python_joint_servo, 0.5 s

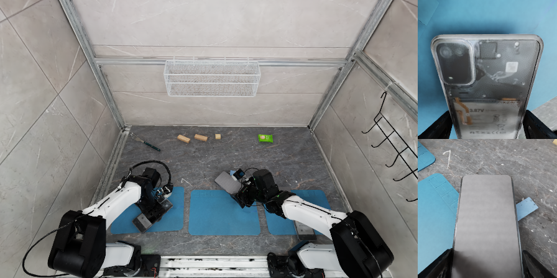R joints 30 75 29 0 -12 -14, 278 -110 74, 50 52 -70, 74 -67 3, 77. L joints -13 76 40 -55 0 30, 187 262 40, -1 0 -100, -68 -74 1, 77. Camera -133 31 891, 66 -1 -75, 1 -100 1
right.servo_j([0.521, 1.302, 0.512, 0.001, -0.212, -0.248])
right.gripper.move(0.077)
left.servo_j([-0.231, 1.320, 0.701, -0.961, -0.005, 0.525])
left.gripper.move(0.077)

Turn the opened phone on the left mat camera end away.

right.servo_j([0.636, 1.342, 0.512, -0.084, -0.469, -0.525])
right.gripper.move(0.056)
left.servo_j([-0.165, 1.266, 0.685, -0.988, -0.003, 0.130])
left.gripper.move(0.056)
